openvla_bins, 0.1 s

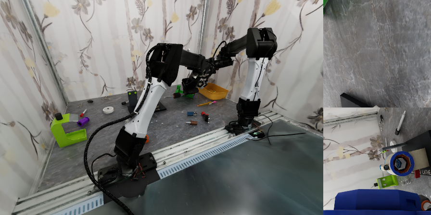R 256 -258 868, -97 23 13, 26 91 33, 50. L 148 -88 814, -18 46 87, 32 86 -39, 12. Camera 430, 0 -88 -48

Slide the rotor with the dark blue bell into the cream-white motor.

128 128 128 128 128 128 23 128 126 135 130 126 129 0
